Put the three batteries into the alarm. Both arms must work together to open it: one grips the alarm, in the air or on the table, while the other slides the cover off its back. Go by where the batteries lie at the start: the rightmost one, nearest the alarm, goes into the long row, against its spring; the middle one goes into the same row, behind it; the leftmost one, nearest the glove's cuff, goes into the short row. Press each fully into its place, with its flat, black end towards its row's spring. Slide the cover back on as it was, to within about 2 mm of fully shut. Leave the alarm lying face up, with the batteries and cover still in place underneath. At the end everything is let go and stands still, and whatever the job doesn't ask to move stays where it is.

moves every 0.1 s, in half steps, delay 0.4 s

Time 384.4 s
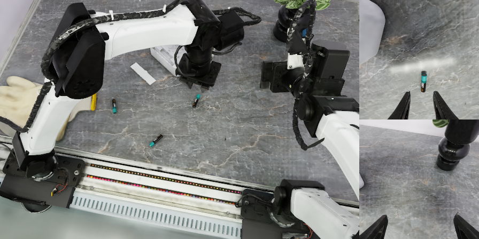C566 R561643351496558582600500505091 L510666348502600498593497462030

L508516492496504499500
L505510495
L503502497
hold
hold
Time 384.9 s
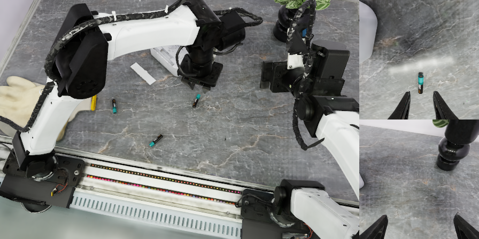C566 R561643351496558582600500505091 L511668347503600496592495461030

hold
hold
hold
L498510498498500502500
L495518495497500505500
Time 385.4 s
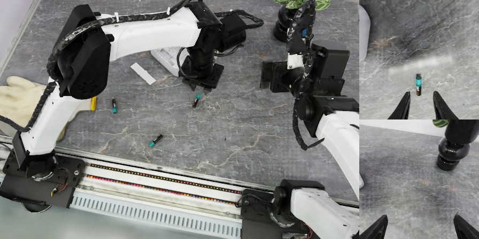C566 R561643351496558582600500505091 L512668347504600496591495460030

L490532490496500509500
L485546487494500511500
L485546487494500511500
L485544489494500511500
L490536494494498511500
L493532495496498509500
L495526497495498507500
L498516498497500505500
L498516498
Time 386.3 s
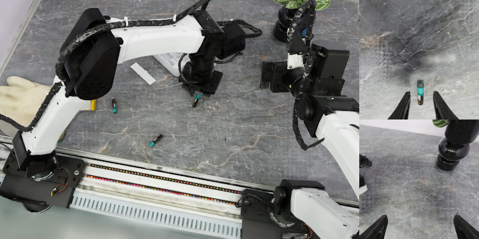C566 R561643351496558582600500505091 L511675345499600493591498459030

L498516498
L498516498499498504470
L498516498499498504470
L496516499499498504489
L498514498498498502492
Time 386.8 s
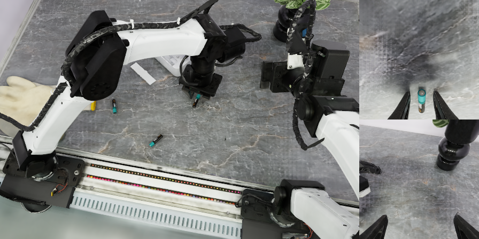C566 R561643351496558582600500505091 L511677345497600492591500459030

L498514498498498502492
L498514498498498502492
L498514498
L497514497
L497514497
L495514497
L500496498502500498492
L502476500504500491492
L496442499507494486492
L492410500510488481492
L478388513515470484492
L471366527520454488492
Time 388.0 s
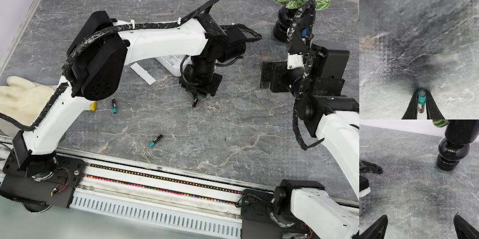C566 R561643351496558582600500505091 L510677345496600492591501459009

L461370556525432493492
L443390578527414500492
L432412601529400504492
L432418611533394503492
L432424609539394500492
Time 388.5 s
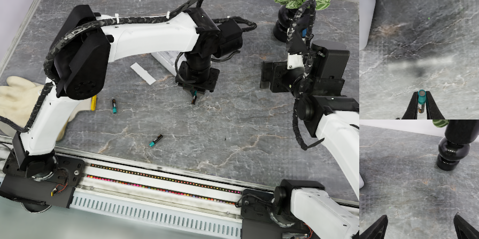C566 R561643351496558582600500505091 L509669345502600496596497471009

L428430604543394499492
L423444590541404499492
L422448584541412499492
L432464566531432503492
L446474551524450505492
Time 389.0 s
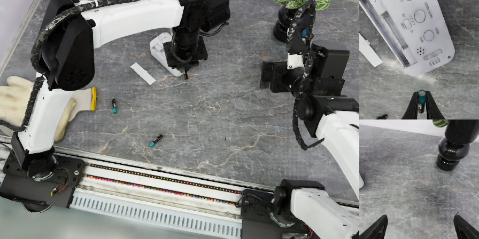C566 R561643351496558582600500505091 L501662361497600508597501522009

L464482534517470504492
L474492522510482506492
L481492514508490507492
L481484514507494505492
L483478514507494505492
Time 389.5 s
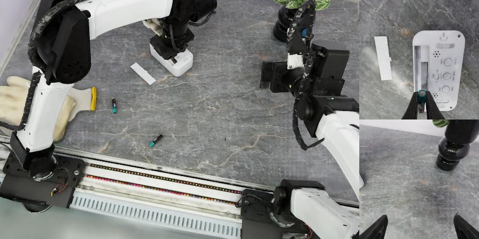C566 R561643351496558582600500505091 L490662374486597520575497566009

L483478514507496505492
L483478514507496505492
L480478512507496505492
L482480510507496503492
L485480507
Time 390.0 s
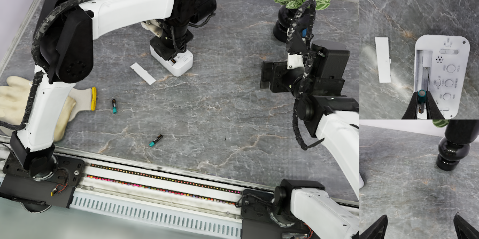C566 R561643351496558582600500505091 L490664375484597520572497569009

L490482502
L495484497
L499484496
L502484498
L502486498
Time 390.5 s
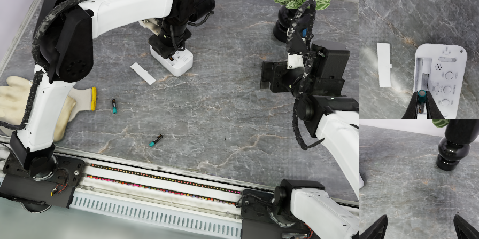C566 R561643351496558582600500505091 L488663377482596522571497571009

L502490498
L502494498
hold
L502504498
L502506498
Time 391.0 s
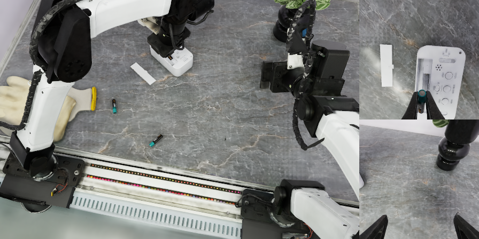C566 R561643351496558582600500505091 L487662377481596523571497571009

L502504498
L502504498
hold
L502504500
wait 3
L502506491508506510492
L501510485516510519492
L499508488516510519492
L502500498515506513492
L498494511511502506492
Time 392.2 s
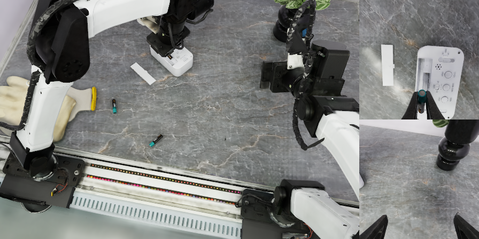C566 R561643351496558582600500505091 L487661376482595523571496571009

L493494516509498502492
L495496513506498501492
L494500511
L496506509502498502492
L495512507501498504492
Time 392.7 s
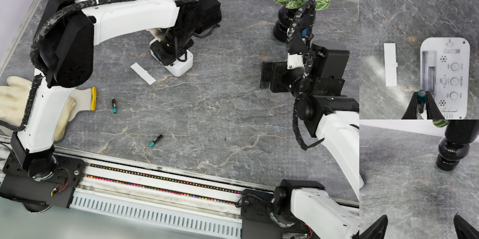C566 R561643351496558582600500505091 L488663373475592529575499566009

L497516505497498505492
L497522505497500505492
L497526505495500505492
L497526503495500505492
L497526503495500505492
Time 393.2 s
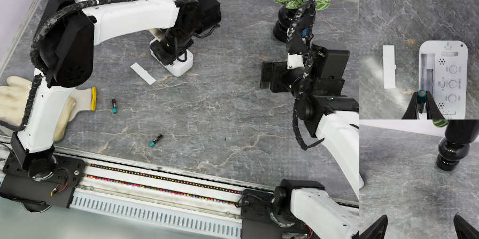C566 R561643351496558582600500505091 L487663374475592531575498566009

L498526502495500505492
L498526502495500505492
L498526502495500505492
L496524501495500505492
L498512500
L500508500
L500508500
L500508500
L500508500
L500508500
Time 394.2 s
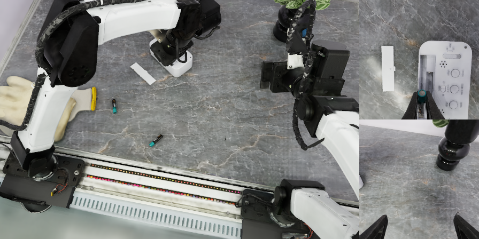C566 R561643351496558582600500505091 L487665374473591530574500567009

L500508500
L500508500
L500508500
L500508500
L500508498
L498500498502500500492
L495492497502502498492
L493486497503504497492
L491480496505504495492
L493480495505504495492
L493480495
L493480495
L493480495
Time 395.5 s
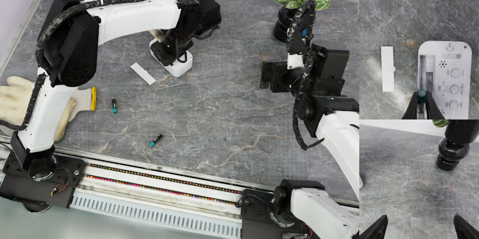C566 R561643351496558582600500505091 L487665374474592531575499566009

L493484495500500500492
L493492495
L493496495497500505492
L493502495
L493506495495500505492
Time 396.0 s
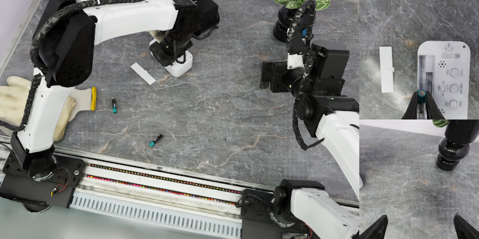C566 R561643351496558582600500505091 L487665374476592532576497565009

L493512495495500507492
L493512495495500507492
L493512495495500507492
L493512495495500507492
L493512495495500507492
L493510495495500505492
L493510495
L493510495
L493510495
L493510495
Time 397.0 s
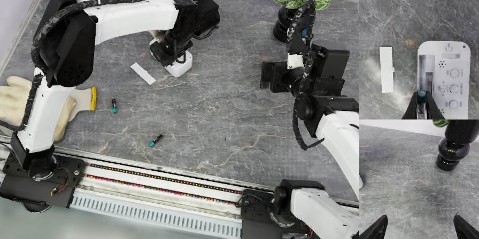C566 R561643351496558582600500505091 L487665374475592531576498565009

L493510495
L493510495
L493510495
L493510495
L496510493
L499510488
L500510490
L498510490
L498510490
L498510490
L498510490498500502514
L498510490498500502510
L498510490498500502508
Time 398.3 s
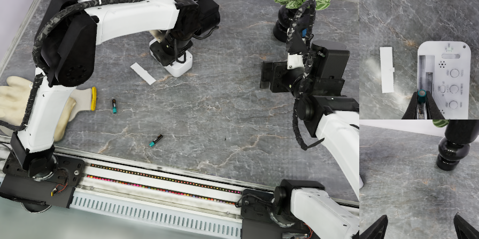C566 R561643351496558582600500505091 L487665374475592531576499565009

L505492495
L505492495
L505494493
L503494495
L503494495
L501494496
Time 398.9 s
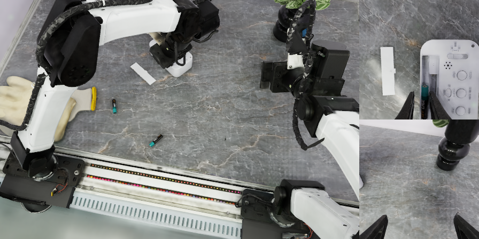C566 R561643351496558582600500505091 L486668374472591530576501565019

L501494496
L500480498501498496500
L500468498505498495500
L509450486502508489500
L519432475501518484500
L519426438488542480500
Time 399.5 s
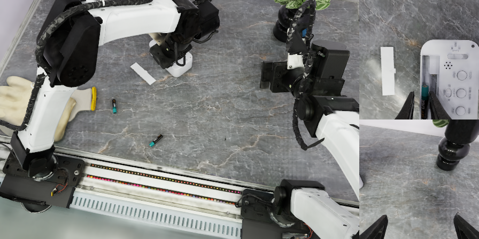C566 R561643351496558582600500505091 L486668374472591531575501566019

L515426411477564480500
L511434399473582479500
L518444404472590475500
L524456415481594471500
L530462422489596470500
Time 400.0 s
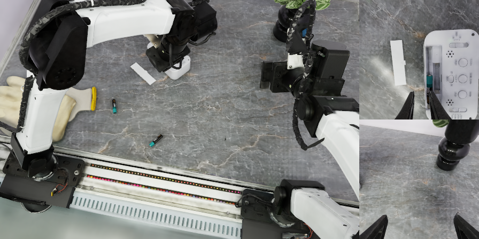C566 R561643351496558582600500505091 L485664366477594526581504558019

L536466423505598466500
L543466423516600462500
L539474416526600458506
L539476414533600454506
L529482408533596454507
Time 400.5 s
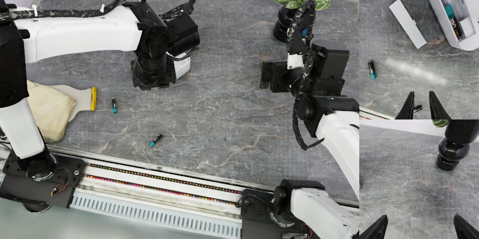C566 R561643351496558582600500505091 L480659343495599513600504509019

L526484404531592454500
L527498427523572466500
L529512447516556478500
L540520479510532490500
L543522499507516494500
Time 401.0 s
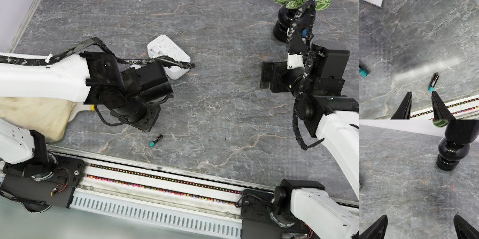C566 R561643351496558582600500505091 L475662319517597515585493449027

L547506508507508492500
L545490511505504487500
L548476512506504480500
L548472512506504480500
L545472511506504480500
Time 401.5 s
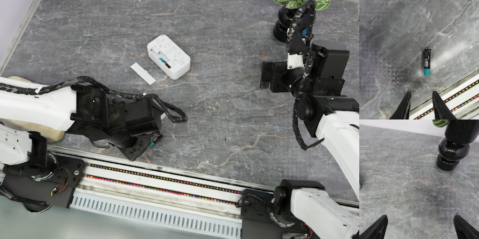C566 R561643351496558582600500505091 L471669308520597512568495426028

L545474511506502480500
L541474510506502482500
L535476509505502487500
L524480507504500489500
L513486505503500493500
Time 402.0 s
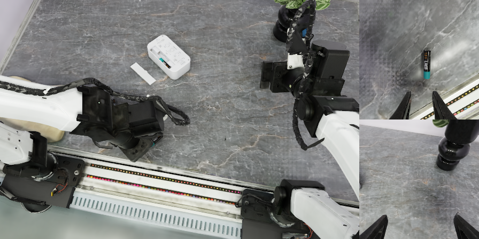C566 R561643351496558582600500505091 L472671308519597512566496425028

L503494503
hold
hold
hold
L498510502499498504500
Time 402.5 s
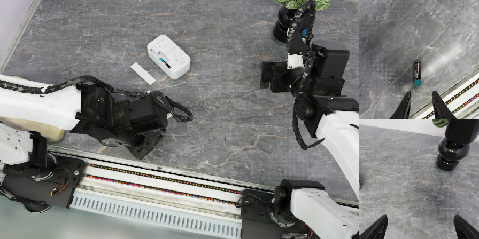C566 R561643351496558582600500505091 L478668309527595513565492425028

L501520504498496509500
L502536508497496515500
L498550511494494522500
L496550509494494522500
L495542507496496517500
L495534503497496515500
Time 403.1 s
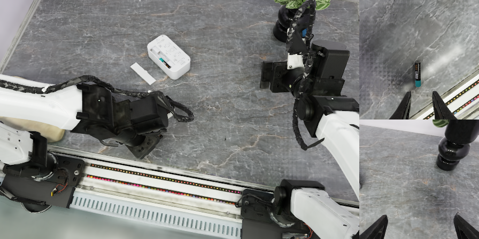C566 R561643351496558582600500505091 L478669309526596513565493425028

L494532501497496513500
L494530501497496513500
L492526502496498511500
L490522502498498509500
L488522501498496509500
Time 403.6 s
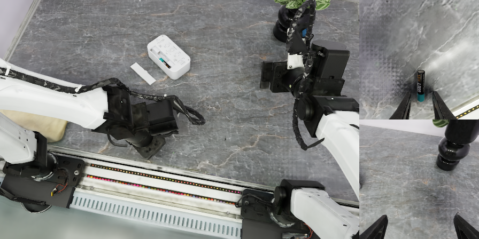C566 R561643351496558582600500505091 L478676311515598512567499426028

L486522501498496509500
L486522501498496509500
L486522501498498509473
L486522501498498509473
L485522499496498509490
L483522498496498509492
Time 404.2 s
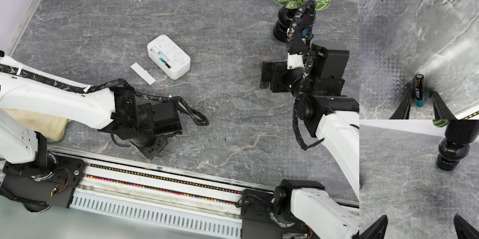C566 R561643351496558582600500505091 L479677311513598512567500426028

L483520498495498507492
L481520496495498507492
L481522496495498507492
L481522496495498507492
L481520496495498507492
